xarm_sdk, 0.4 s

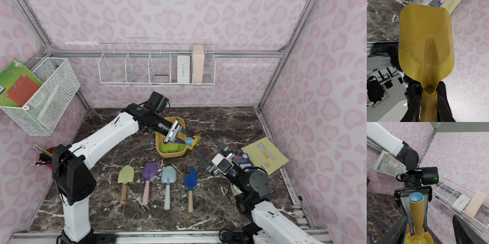R 252 -130 316, 60 73 33, 57 -68 46, 61. L 306 -87 266, -31 -87 -39, 70 -48 53, 20. Camera -45 -59 803, 64 -1 -77, -1 -100 0
right.set_servo_cartesian([251.7, -129.7, 316.0, 54.7, -55.3, 170.8])
right.set_gripper_position(552)
left.set_servo_cartesian([305.6, -86.9, 266.0, 126.5, 49.2, 9.9])
left.set_gripper_position(178)

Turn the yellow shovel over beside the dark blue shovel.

right.set_servo_cartesian([261.4, -153.9, 342.0, 94.8, -81.1, 124.2])
right.set_gripper_position(564)
left.set_servo_cartesian([302.3, -76.1, 232.0, 142.9, 33.9, 20.2])
left.set_gripper_position(0)
